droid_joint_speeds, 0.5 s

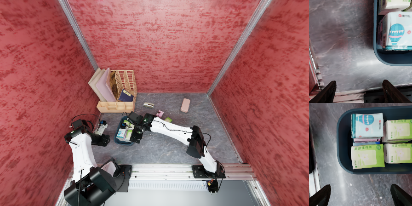R joints 65 129 122 -58 -9 -15, 204 190 139, 4 42 -91, 99 -13 -2, 89. L joints 40 61 50 -69 11 46, 164 397 133, 24 -4 -97, -14 -99 0, 70. Camera -50 58 797, 63 -1 -77, 0 -100 1

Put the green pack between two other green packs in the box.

[0.02, -0.50, -0.73, 0.13, 0.06, 0.07, 0.00, -0.87, 0.00, -0.01, 0.11, -0.15, -0.69, 0.20]
